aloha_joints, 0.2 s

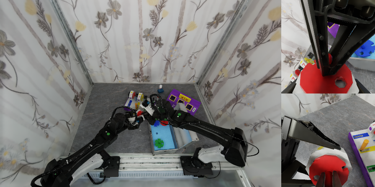R joints 52 79 63 -17 -12 -1, 233 49 243, 33 77 -55, 88 -46 -11, 12. L joints -40 50 29 1 6 39, 237 82 219, 64 -68 -35, -71 -37 -59, 75. Camera -127 73 901, 63 -1 -77, -1 -100 1
[-0.704, 0.866, 0.501, 0.016, 0.108, 0.688, 0.77, 0.909, 1.370, 1.100, -0.293, -0.211, -0.017, 0.13]

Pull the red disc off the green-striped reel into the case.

[-0.694, 0.867, 0.497, 0.021, 0.111, 0.692, 0.35, 0.909, 1.369, 1.101, -0.294, -0.215, -0.015, 0.00]
